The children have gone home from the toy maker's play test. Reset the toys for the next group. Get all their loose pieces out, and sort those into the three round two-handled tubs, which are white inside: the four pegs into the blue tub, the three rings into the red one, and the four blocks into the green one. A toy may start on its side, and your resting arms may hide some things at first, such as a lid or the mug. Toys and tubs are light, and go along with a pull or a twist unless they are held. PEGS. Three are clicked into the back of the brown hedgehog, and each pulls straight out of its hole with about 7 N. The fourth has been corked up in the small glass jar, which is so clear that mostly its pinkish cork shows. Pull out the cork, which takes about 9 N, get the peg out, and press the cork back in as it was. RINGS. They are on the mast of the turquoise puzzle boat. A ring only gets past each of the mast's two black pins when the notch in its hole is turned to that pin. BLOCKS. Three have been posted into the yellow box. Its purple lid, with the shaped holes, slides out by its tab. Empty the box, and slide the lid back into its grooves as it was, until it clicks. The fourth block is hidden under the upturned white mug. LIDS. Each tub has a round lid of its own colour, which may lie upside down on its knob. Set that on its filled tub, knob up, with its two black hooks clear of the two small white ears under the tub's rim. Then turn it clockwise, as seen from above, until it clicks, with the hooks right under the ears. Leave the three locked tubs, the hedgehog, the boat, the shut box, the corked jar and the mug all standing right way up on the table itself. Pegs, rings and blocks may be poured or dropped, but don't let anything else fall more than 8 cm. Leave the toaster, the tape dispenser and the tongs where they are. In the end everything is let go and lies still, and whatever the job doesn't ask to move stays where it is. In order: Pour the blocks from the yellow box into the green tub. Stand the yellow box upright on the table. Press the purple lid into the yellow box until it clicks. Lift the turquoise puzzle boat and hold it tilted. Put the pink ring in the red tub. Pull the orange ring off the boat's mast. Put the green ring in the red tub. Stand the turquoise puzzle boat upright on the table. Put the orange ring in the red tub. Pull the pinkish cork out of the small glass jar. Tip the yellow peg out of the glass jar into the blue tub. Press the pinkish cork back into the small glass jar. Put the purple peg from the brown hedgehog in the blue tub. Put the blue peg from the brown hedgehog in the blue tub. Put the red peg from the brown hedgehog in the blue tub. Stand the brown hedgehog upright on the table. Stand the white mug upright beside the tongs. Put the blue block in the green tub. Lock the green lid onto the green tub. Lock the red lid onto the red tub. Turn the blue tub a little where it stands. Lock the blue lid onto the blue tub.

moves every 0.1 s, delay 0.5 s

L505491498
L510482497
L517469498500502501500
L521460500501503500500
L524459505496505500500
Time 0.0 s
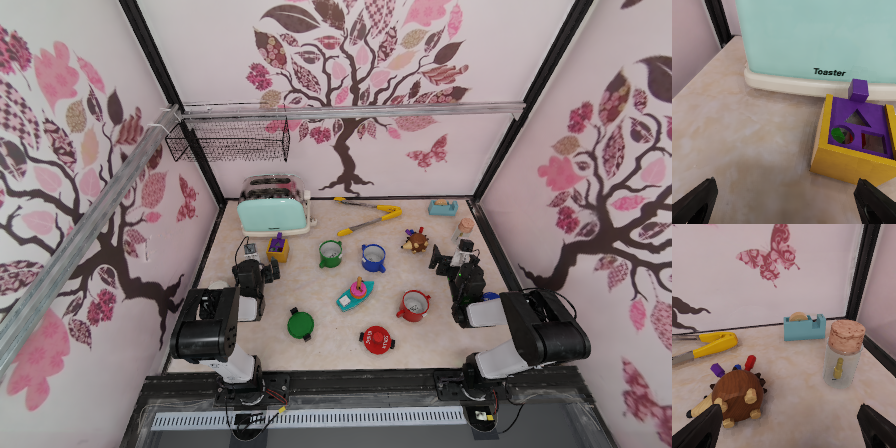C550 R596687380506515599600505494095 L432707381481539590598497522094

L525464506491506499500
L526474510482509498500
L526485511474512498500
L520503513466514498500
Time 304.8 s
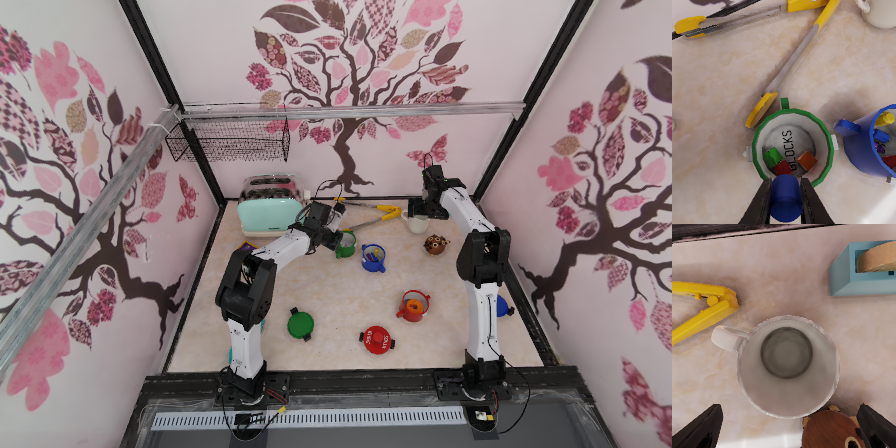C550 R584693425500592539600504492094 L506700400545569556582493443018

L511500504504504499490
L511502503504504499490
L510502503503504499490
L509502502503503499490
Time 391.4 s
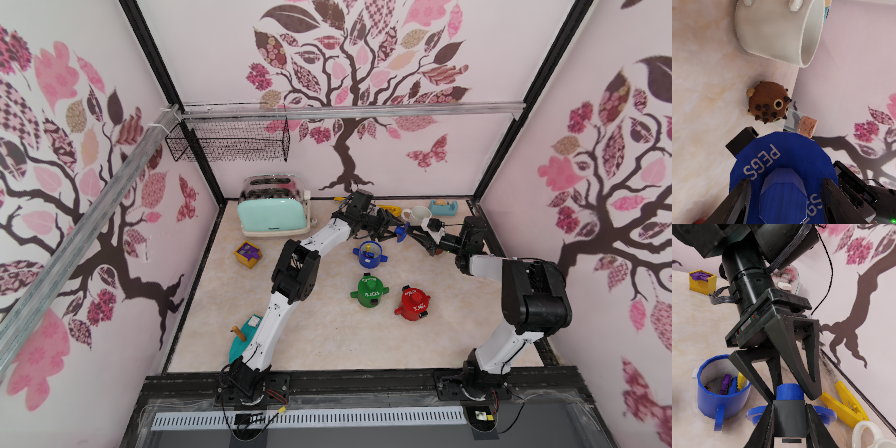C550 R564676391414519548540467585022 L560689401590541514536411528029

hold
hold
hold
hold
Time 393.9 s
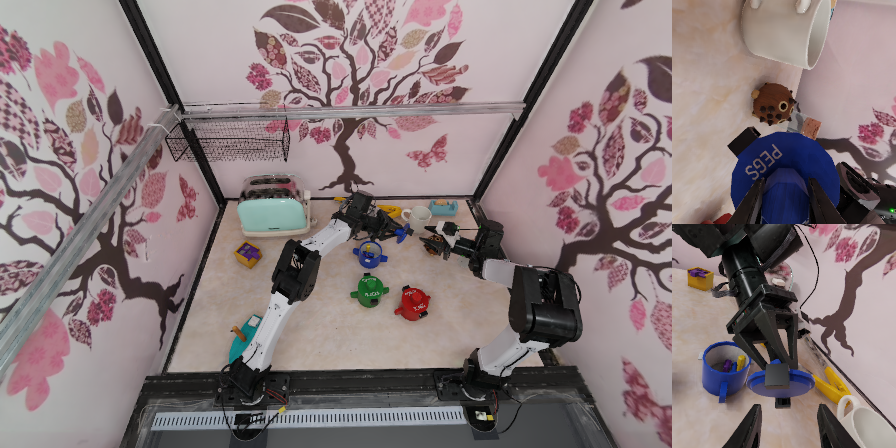C550 R574676386416519550543468584041 L558691401587546518541412524028

R477541498482494502500 L451509474527517558490
R484525502489495502500 L454523471518518554490
R489517504492497501500 L458527470513517549490
R493508503496498501500 L466524475507513538490
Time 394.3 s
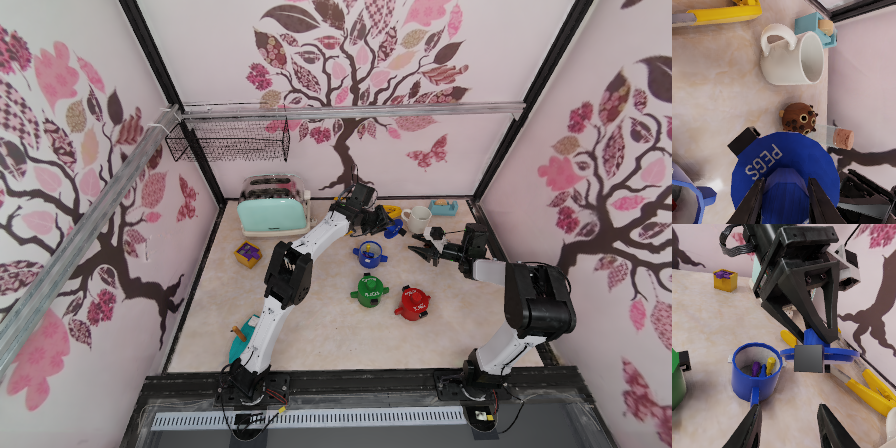C550 R562687383410525537533483593041 L548681401568564536570429493028

R495502502497498501500 L473519479504510528490
R496500502 L481508489503505517490
R496500502 L485501495502502511490
R496501501 L489495498502500506490
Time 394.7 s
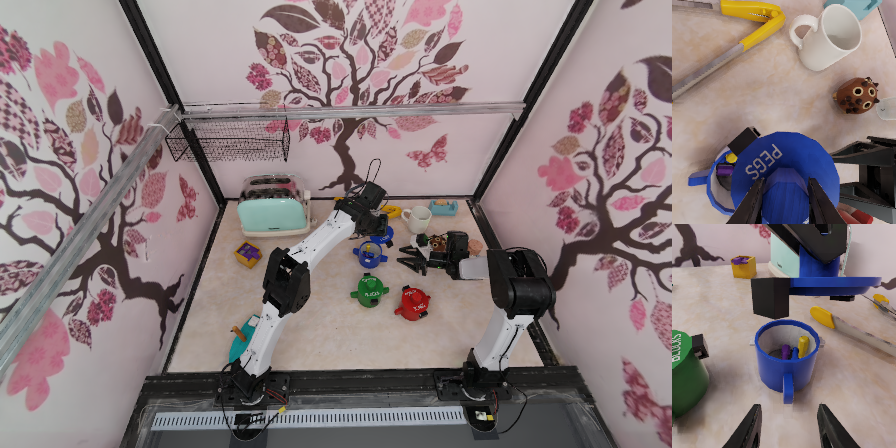C550 R557699382408529528528498596041 L538686392540582542590474465028

R496501501 L491492499502499504490
R497501500 L492492500502498503490
R497500499 L492492500501498503490
R498500499 L494492500
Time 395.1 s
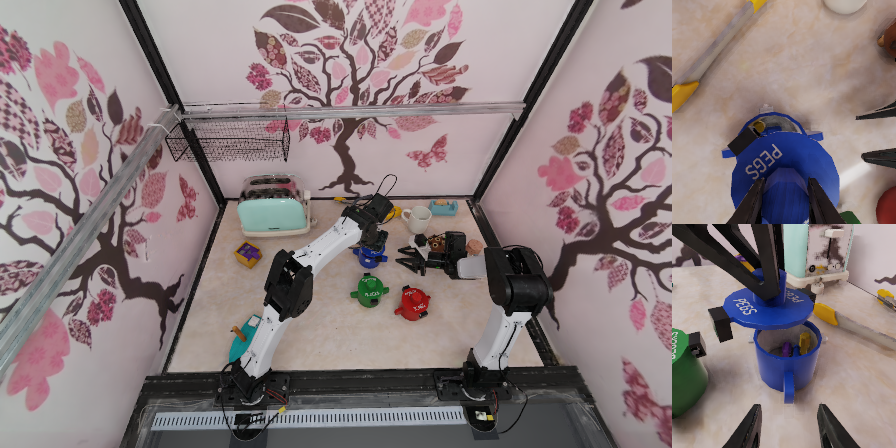C550 R557700382408529527528499596041 L534693387526588540589494456028

L497492500
L499494500
L500496501
L500498500
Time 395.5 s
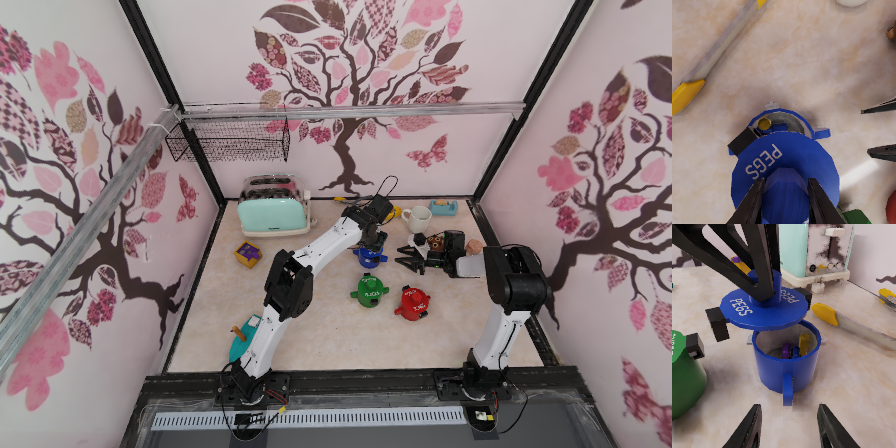C550 R556700383408529526527500596041 L532693387523588541590497456028

hold
hold
hold
R496506502
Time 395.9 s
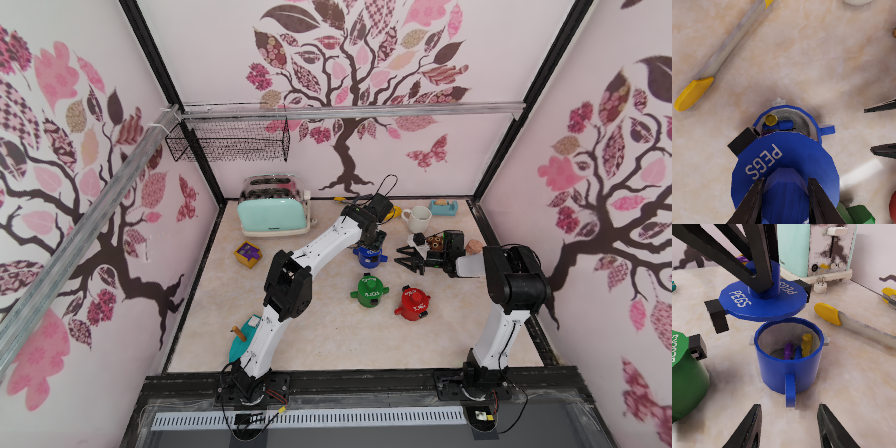C550 R556700383408529525527501596041 L531691386522588541590498456028

R491512504
R485519507500499499500
R482521510
R484518512503501499500
R486515512504502499500
R490511512505502499500
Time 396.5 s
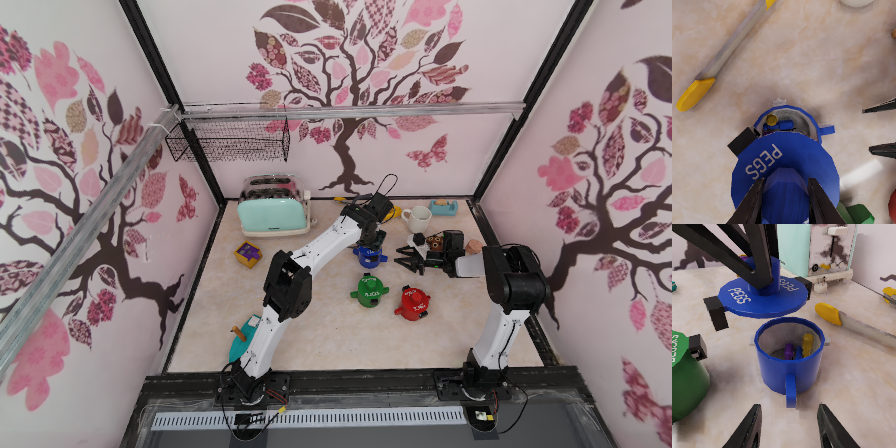C550 R554702383407529524526502597041 L531691386522588542590498456028

R492507512506502499500
R497503510506503499500
R500500508505503499500
R502499506504503499500
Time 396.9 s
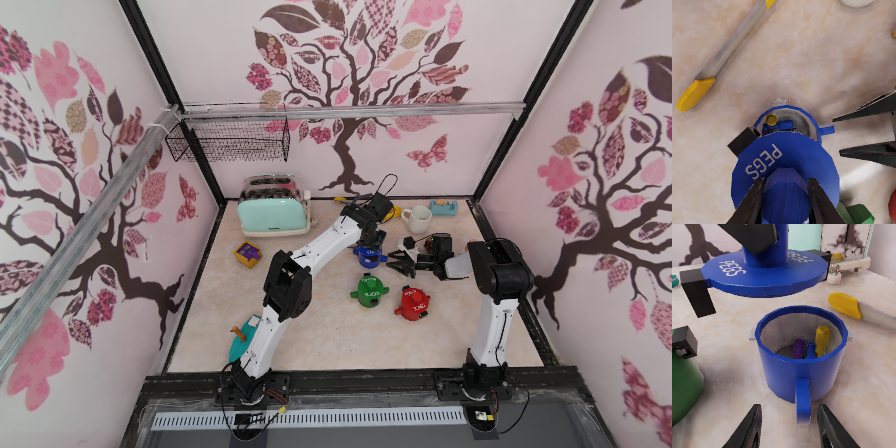C550 R548710383406529520522505597041 L531691386522588542590498456028

R502500505502503498500
R502501504502503498500
R502501504501502498500
R501501503
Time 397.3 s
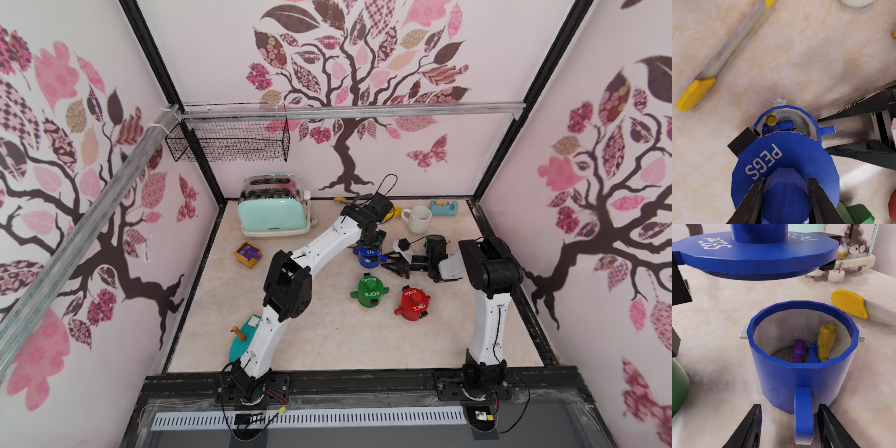C550 R546711385406528521522503597041 L531691386522588542590498456028

R501500502
hold
hold
hold
